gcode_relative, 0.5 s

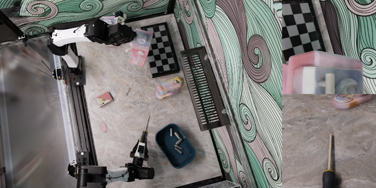R 355 -198 83, 32 88 -34, 94 -35 -2, 39. L 379 323 375, 65 38 -66, 75 -19 63, 7. Camera 343 -236 1417, 3 23 -97, 99 -13 0

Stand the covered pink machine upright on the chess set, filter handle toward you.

T1 G91 G1 X0.0 Y0.0 Z0.0 A0.0 B0.0 C0.0 S39.9
T2 G91 G1 X26.1 Y49.7 Z-19.0 A2.2 B-1.5 C12.9 S0.0
